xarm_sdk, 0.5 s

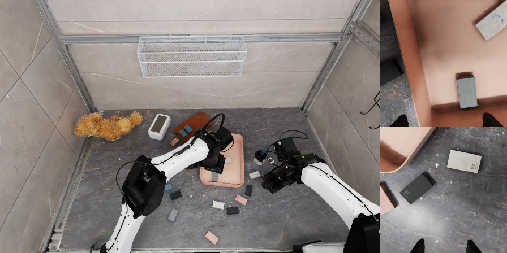R 263 -244 94, 23 13 -97, 52 -85 0, 37. L 346 -21 82, 23 -6 -97, -29 -96 -1, 65. Camera -122 55 885, 65 0 -76, -1 -100 -1
right.set_servo_cartesian([262.9, -244.3, 94.2, 179.7, -15.2, 31.4])
right.set_gripper_position(348)
left.set_servo_cartesian([345.8, -21.2, 82.5, -179.3, -13.7, -17.0])
left.set_gripper_position(599)

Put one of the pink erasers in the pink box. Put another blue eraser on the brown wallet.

right.set_servo_cartesian([243.6, -194.1, 94.4, 180.3, -10.7, 47.1])
right.set_gripper_position(344)
left.set_servo_cartesian([406.9, 19.1, 110.4, -180.5, -32.3, -38.1])
